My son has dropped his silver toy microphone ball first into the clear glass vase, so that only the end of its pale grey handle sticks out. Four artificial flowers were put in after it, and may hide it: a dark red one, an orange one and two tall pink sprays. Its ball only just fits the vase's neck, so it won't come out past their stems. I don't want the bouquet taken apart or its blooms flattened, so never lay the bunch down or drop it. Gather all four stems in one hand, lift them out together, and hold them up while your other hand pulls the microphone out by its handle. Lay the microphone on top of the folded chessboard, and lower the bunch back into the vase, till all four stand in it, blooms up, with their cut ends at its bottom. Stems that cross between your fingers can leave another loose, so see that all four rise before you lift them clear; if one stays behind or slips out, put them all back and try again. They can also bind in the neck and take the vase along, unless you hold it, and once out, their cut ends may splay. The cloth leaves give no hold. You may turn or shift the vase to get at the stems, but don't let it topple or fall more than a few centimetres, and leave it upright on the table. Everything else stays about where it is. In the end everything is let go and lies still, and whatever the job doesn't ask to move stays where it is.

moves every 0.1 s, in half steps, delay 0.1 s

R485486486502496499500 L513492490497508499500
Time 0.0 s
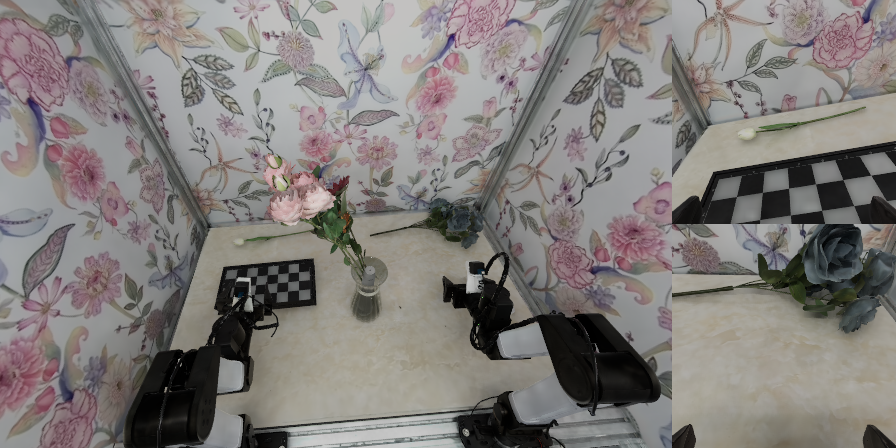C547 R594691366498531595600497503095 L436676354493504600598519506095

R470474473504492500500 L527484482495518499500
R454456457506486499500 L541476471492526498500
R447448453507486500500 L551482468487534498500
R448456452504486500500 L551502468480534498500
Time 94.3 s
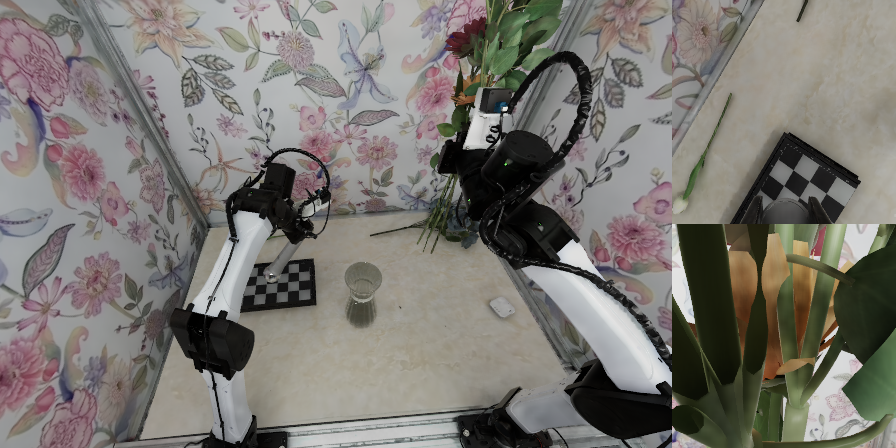C547 R560567370507482598600499493004 L479645377527583549558527423026

L467592503482500541490
L472580500484500535490
L469590499480502537490
L468590500480502542490
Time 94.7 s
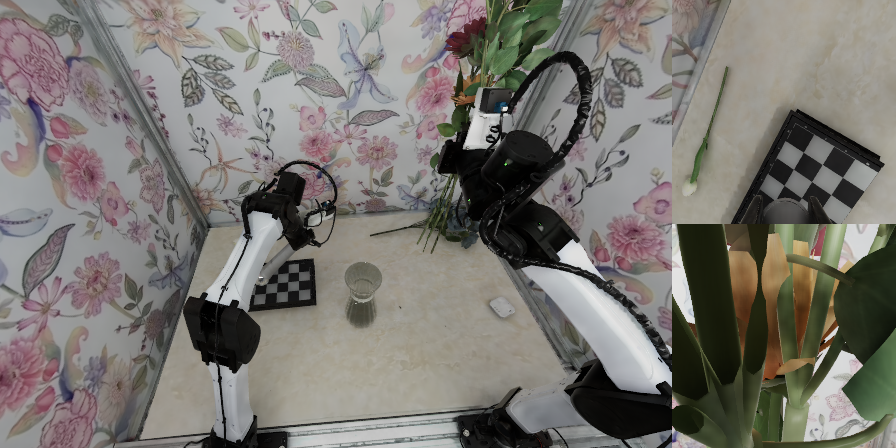C547 R560567370507482598600499493004 L476656378512589544552532421026

L472576496483500533490
L468582493481502539490
L464582491479504543490
L459584489477508548490
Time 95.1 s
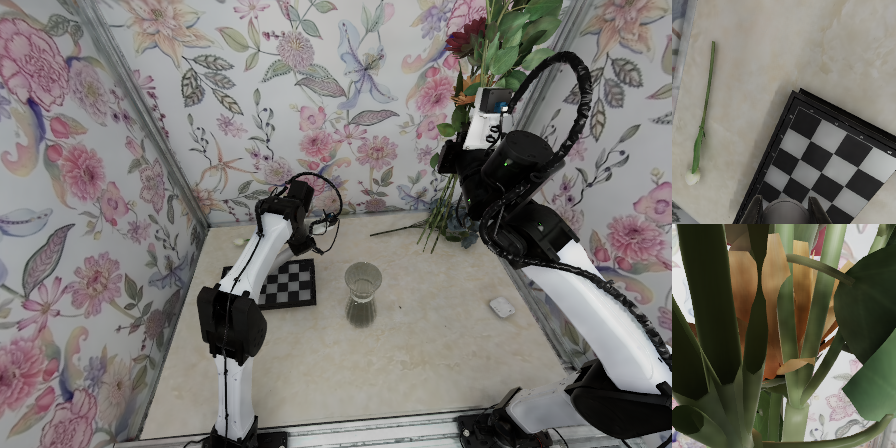C547 R560567370507482598600499493004 L472666380498592538545535418026

L458590483475508552490
L454586476472510556490
L451580476472510556490
L449578477472512556490
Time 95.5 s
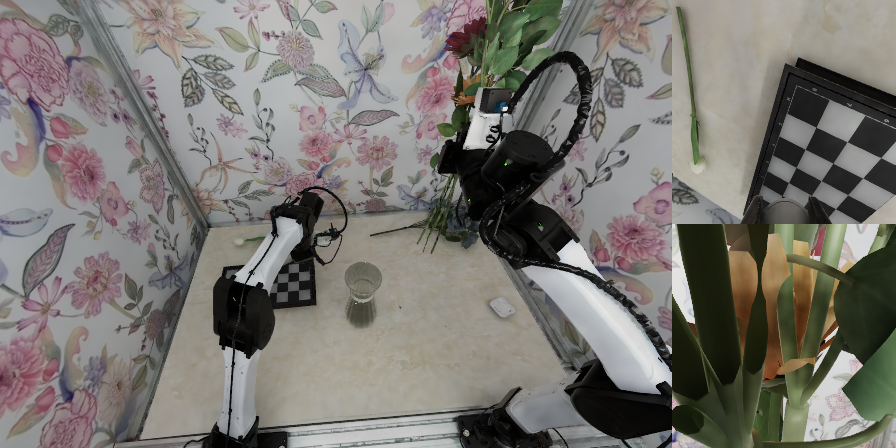C547 R560567370507482598600499493004 L468677380479593531533537413026

L448576475472510556490
L458556476477508544490
L466548478481506534490
L471542478484504528490
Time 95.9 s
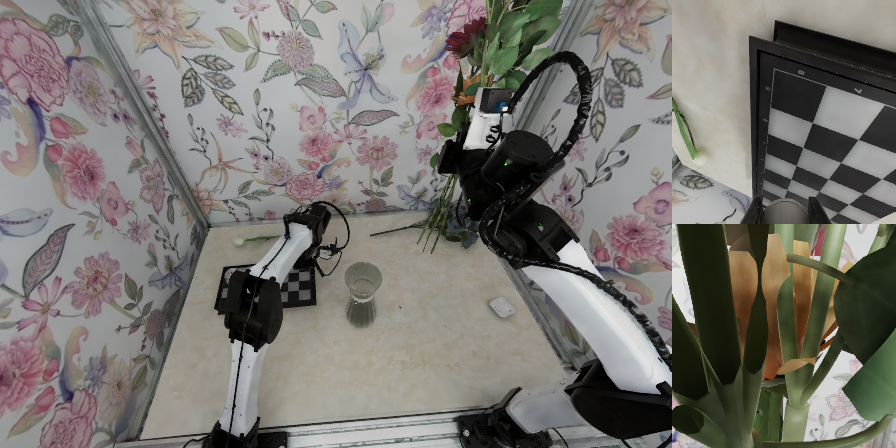C547 R560567370507482598600499493004 L464687379462589525521535409026

L473538479486502524490
L479542480488502519490
L484540481489500516490
L487538482491500512490
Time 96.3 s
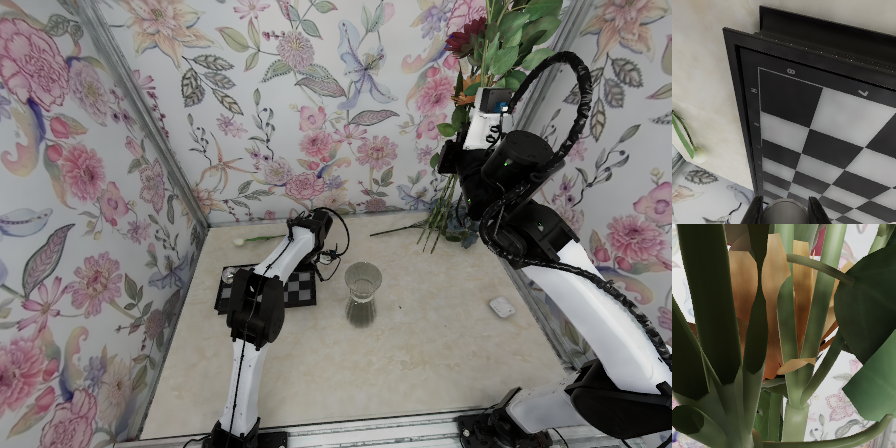C547 R560567370507482598600499493004 L462691379456587525517535408026

L487534482490500511490
L486534480490500511490
L487532482490500511490
L486532480490498511490
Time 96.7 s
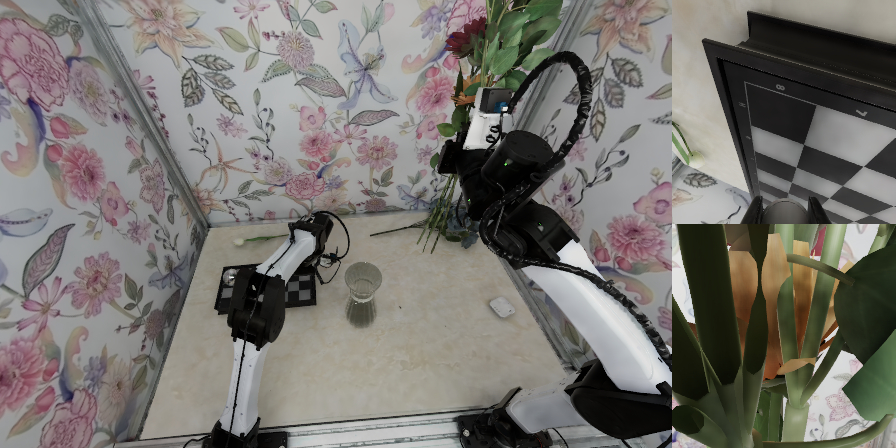C547 R560567370507482598600499493004 L462694379456586525516535408026

L488530479489498509490
L487526478489498509490
L487522478489500509490
L487520478489500509490
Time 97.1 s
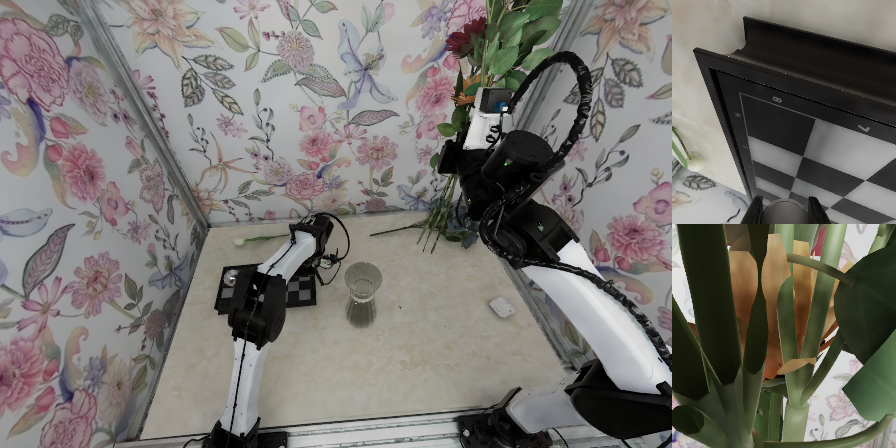C547 R560567370507482598600499493004 L462695379456586525516535408026

L487518478489500509490
L487514478489498509490
L488512479491498508490
L491510484492498507490
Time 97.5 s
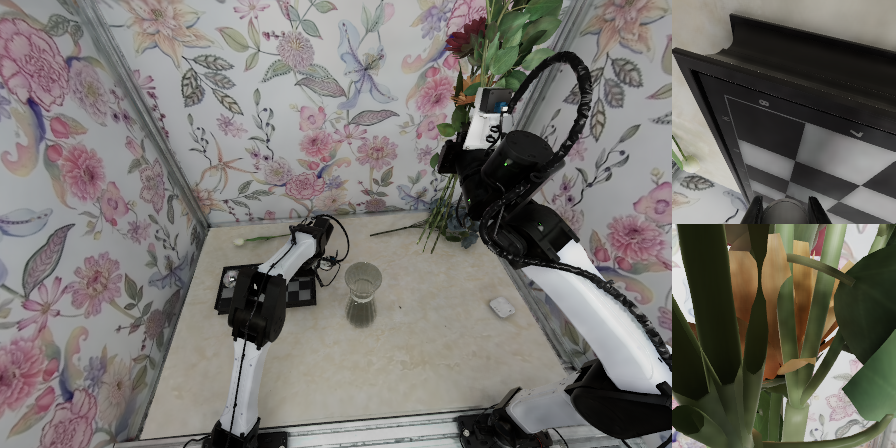C547 R560567370507482598600499493003 L461697378454586524515534407026

L493506488494500506490
L498504492
hold
hold
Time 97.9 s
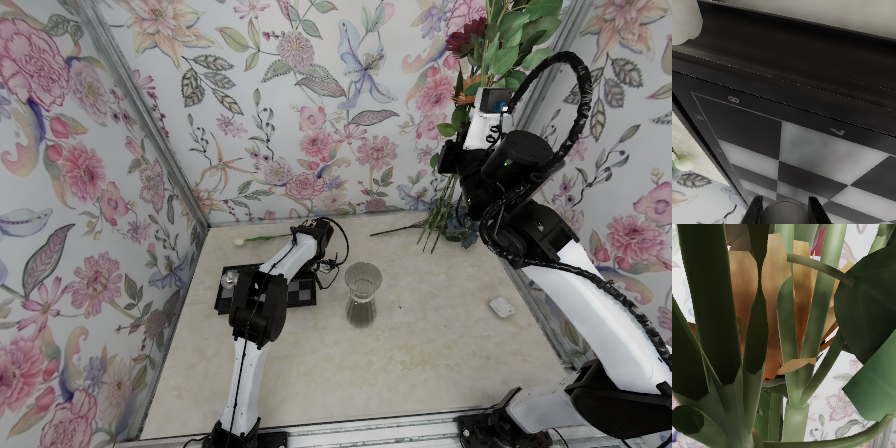C547 R560567370507482598600499493003 L460698377452585521514531406026

hold
hold
hold
L499500503502498499523
L499500503502498499523
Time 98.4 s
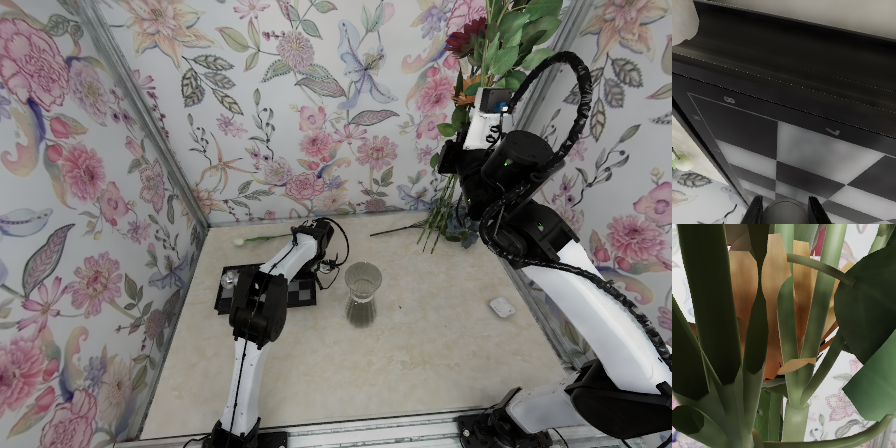C547 R560567370507482598600499493003 L460698376452585521514531406027

L501500502502498499519
hold
hold
hold
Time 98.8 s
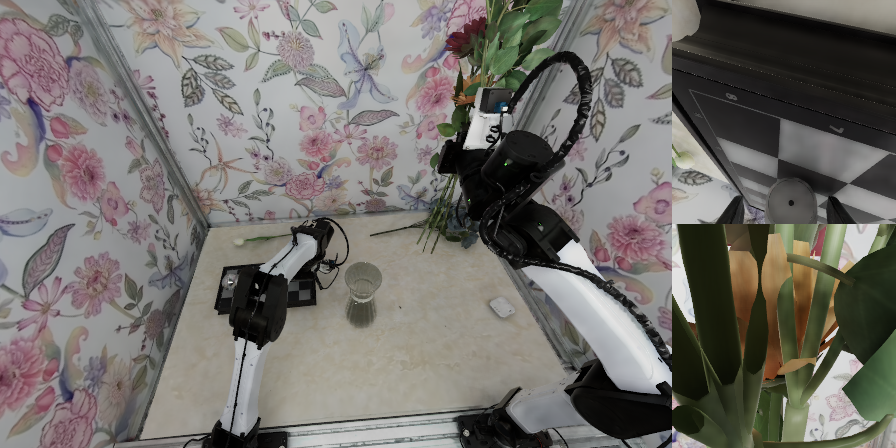C547 R560567370507482598600499493003 L460697377451585521514532406047

L513480495
L526458489
L530434480501498490500
L529418471502494483500
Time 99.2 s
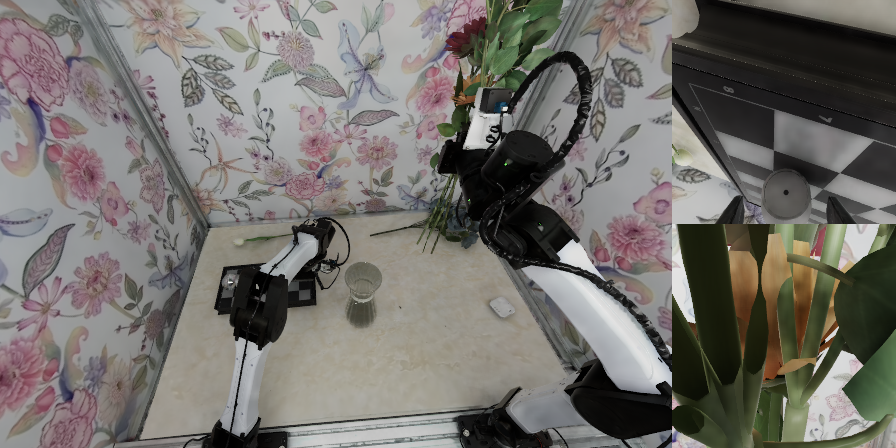C547 R560567370507482598600499493003 L461695376451585521515531406047

L501428458502486471500
L481428453504482460500
L464428451509476453500
L457438455510476450500
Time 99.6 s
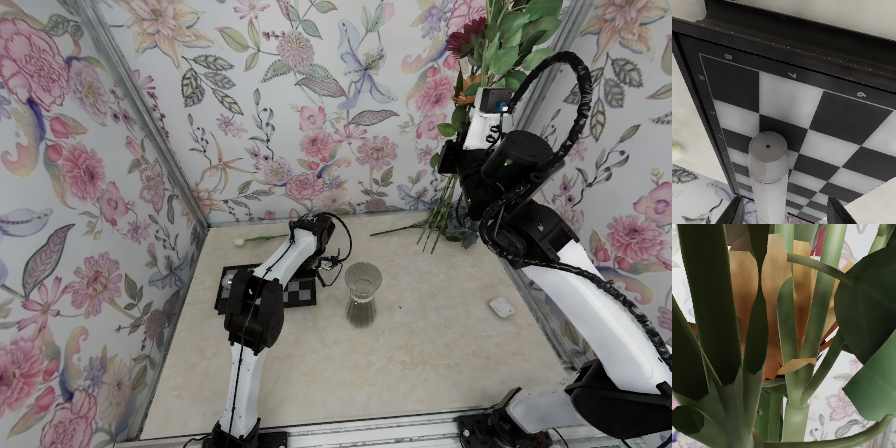C547 R560567370507482598600499493003 L462688370459590517523528407047

L465450460511476447500
L475458466512478446500
R480506493502500499498 L482458466514480445500
R459510485502500496498 L485454467516482444500
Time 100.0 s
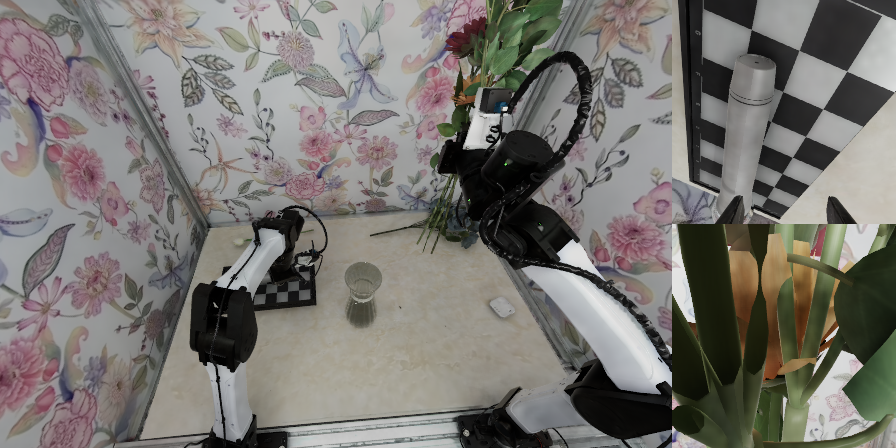C547 R560567369507482598600499493003 L452683362476596513543522412047

R434518479504500495498 L492452470518484448500
R420526475505500492498 L499452475520486451500
R428526480505504492498 L507458480520490458500
R431524481506506494498 L511460480521492460500
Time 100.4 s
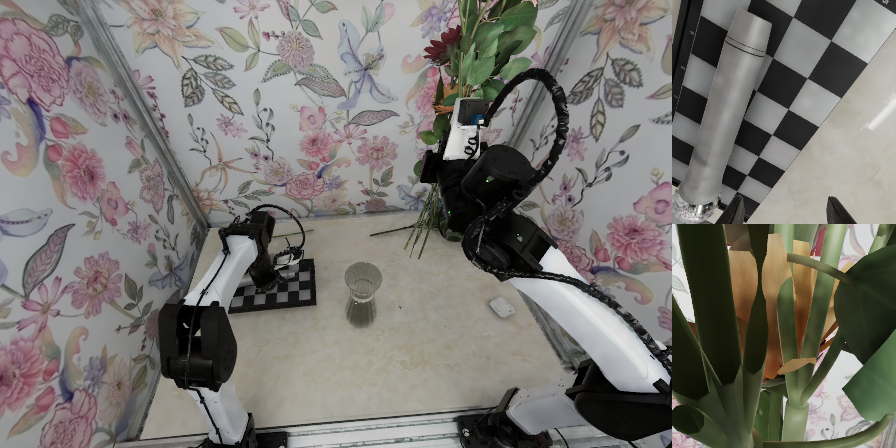C547 R549569365504480598600498495003 L447679355495599515556515419047

R431522481508508493498 L510458478523492461500
R427524478508506493498 L510456478523492461500
R424524477508506493498 L508452479526492461500
R426524476506506494498 L512452481526492461500
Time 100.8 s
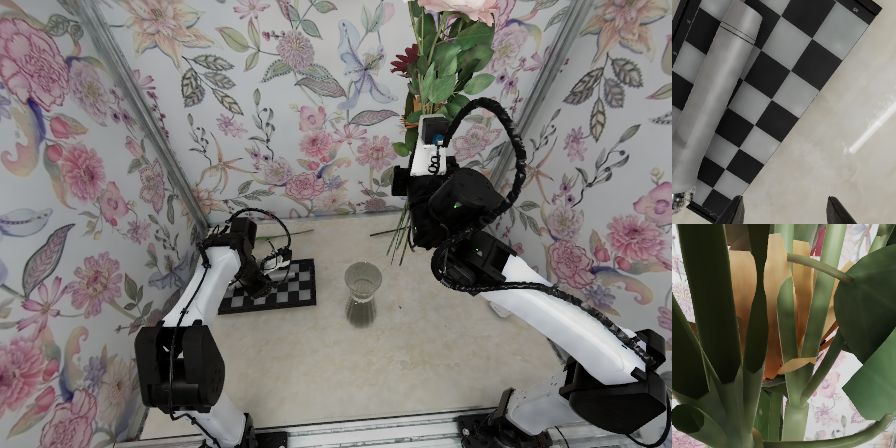C547 R537572361504476597600495495003 L446676349509598520564510424047

R431524478506506494498 L512456481525494464500
R454520485504506495498 L514460492522496471500
R461518488503506494498 L514462492523496472500
R466516490503504494498 L512462493521496473500
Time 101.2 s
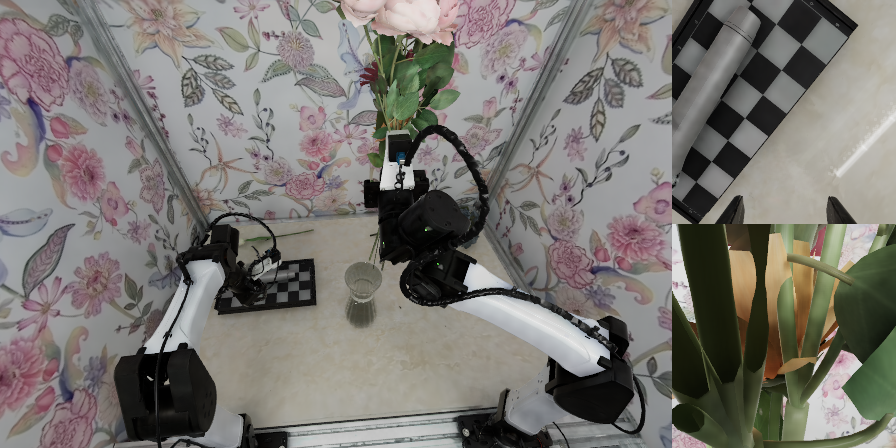C547 R526574358505473596600494494003 L445673345520594526570506428047

R461518488503502494498 L510462489521496473500
R460518491500500493498 L510460494522498475500
R464518494500500493498 L511464496520500479500
R472516496500500493498 L513468499518502483500
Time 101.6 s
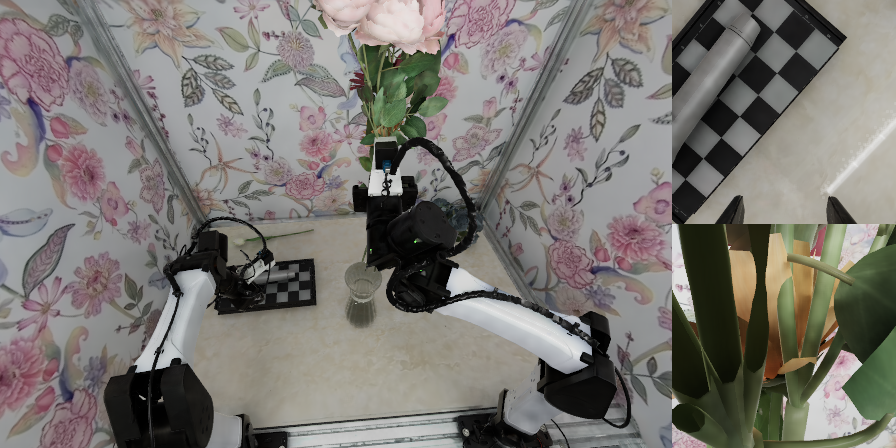C547 R522575356506471596600494492003 L445671342527591531573502432047

R476512495500500493498 L512466500518500483500
R479508496500500493498 L510466497519500482500
R477510497500500493498 L508464493521498481500
R473512497500498493498 L508464493521498481500
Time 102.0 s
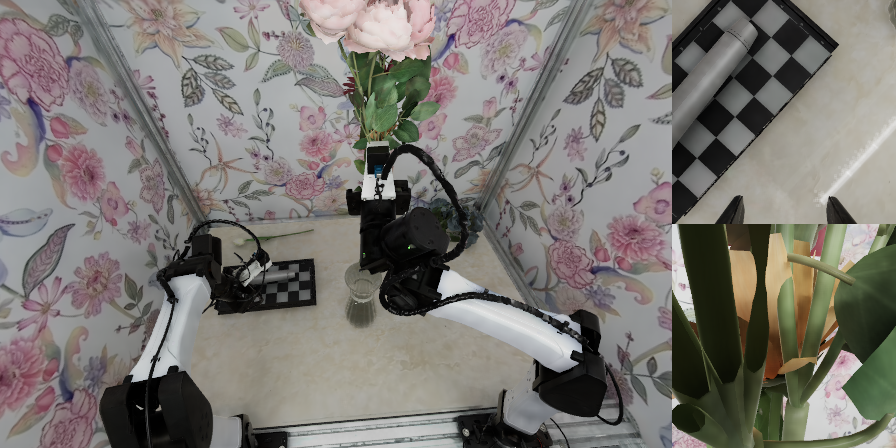C547 R520576355506471595599494491003 L445670340531589534575499433047

R476510498499498494498 L510466497519500482500
R480508498499498494498 L511470503517502485500
R487504498 L513472506516504491500
R488502500 L514474508515506494500
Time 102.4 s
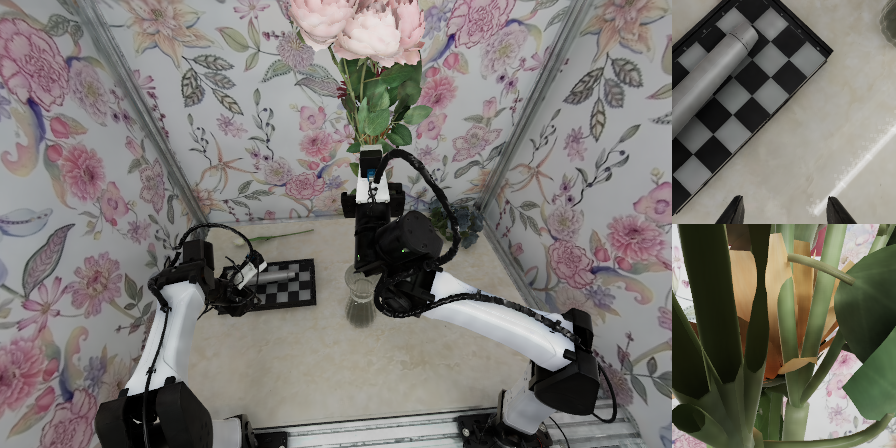C547 R518577355506471595599493491003 L444669338535586537576497435047

R488502500 L511474507515504494500
R488502500 L511474507515504494500
R488504500 L509478507513504495500
R488506500 L505486504510504497500
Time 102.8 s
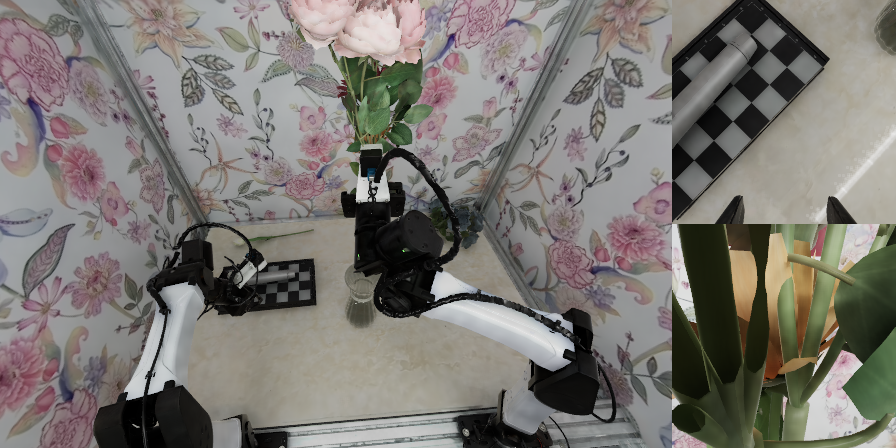C547 R518577354506471595599493491003 L446667339537584539576498435047

R491506501 L502496503
R494504501
R496502500
hold
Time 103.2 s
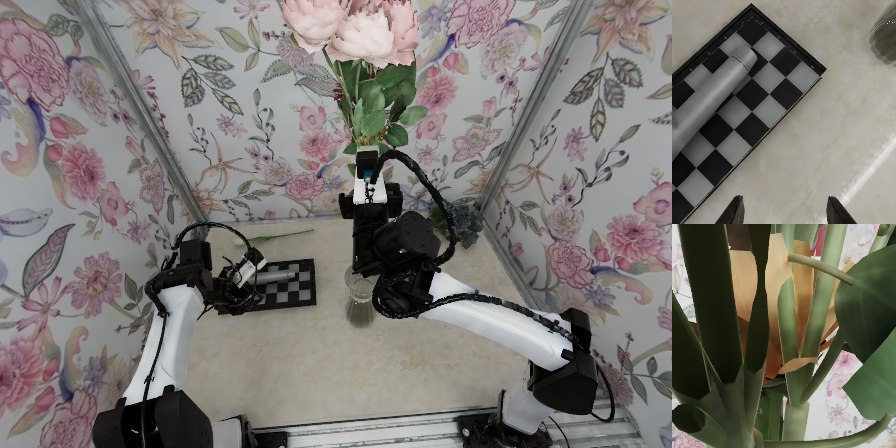C547 R517577355506471596599491491003 L446666339539582542575498434047

hold
hold
hold
R500520500
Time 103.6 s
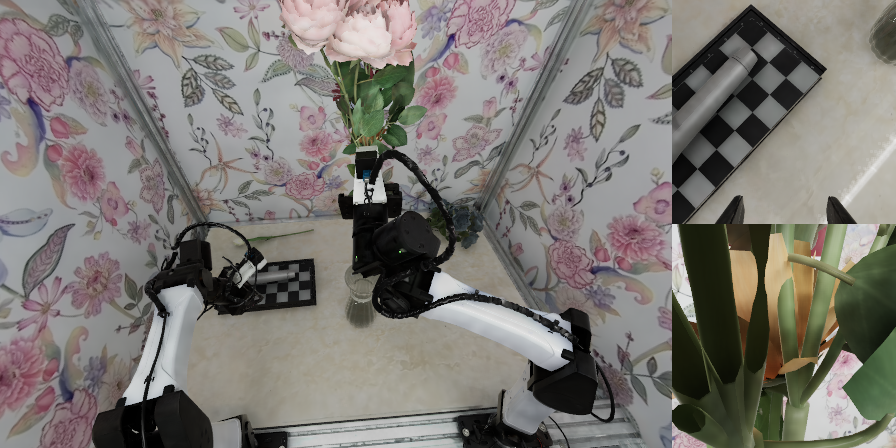C547 R517578355505471596599490492003 L446666340539582542575499433047

R503542501
R503566501
R511568498
R522554494505500509498
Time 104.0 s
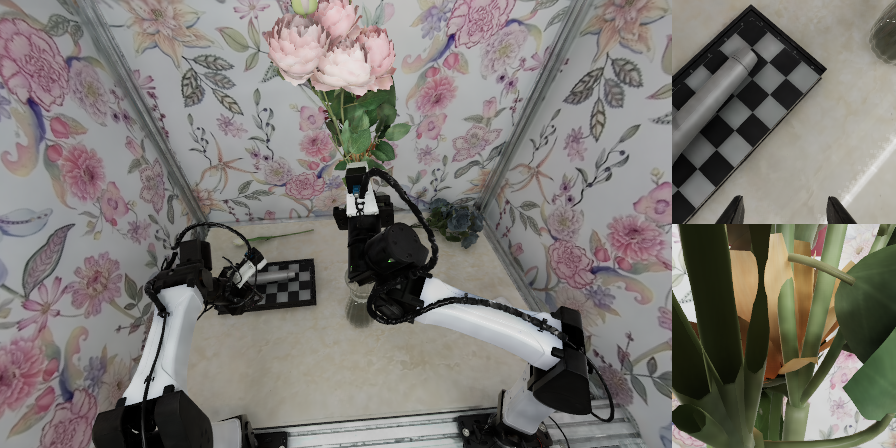C547 R514588356503473596598484493003 L446666340539582542575499433047

R530540492506500515498
R536534490507502517498
R534538491505502516498
R531544493504504514498
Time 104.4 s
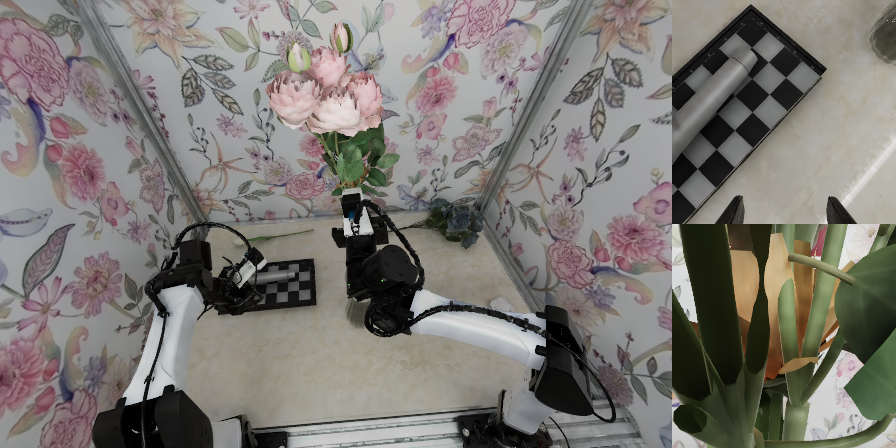C547 R513600356501473596599484494003 L446666340539582542575499433047

R528550497502504511498
R524558502499504510498
R521570508496504509498
R516582516492504507498
